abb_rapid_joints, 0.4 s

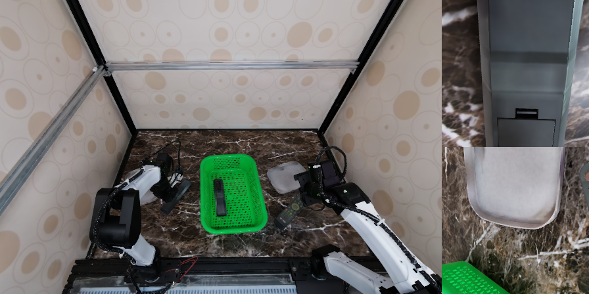R joints 16 55 51 -51 7 86, 253 -255 191, 58 4 -81, -77 -29 -57, 72. L joints -4 92 57 -53 -1 26, 273 287 58, 4 1 -100, -50 -87 -3, 24. Camera -129 65 881, 65 -1 -76, -1 -100 1
T_ROB_R: MoveAbsJ [15.9,55.0,51.2,-50.9,7.4,85.8], vmax, fine, tool0;
T_ROB_R: g_MoveTo 72.1;
T_ROB_L: MoveAbsJ [-4.3,92.4,57.0,-52.6,-1.2,25.5], vmax, fine, tool0;
T_ROB_L: g_MoveTo 23.8;

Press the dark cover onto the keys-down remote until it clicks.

T_ROB_R: g_MoveTo 72.0;
T_ROB_L: MoveAbsJ [-4.3,96.3,56.3,-49.8,-0.5,25.6], vmax, fine, tool0;
T_ROB_L: g_MoveTo 7.3;
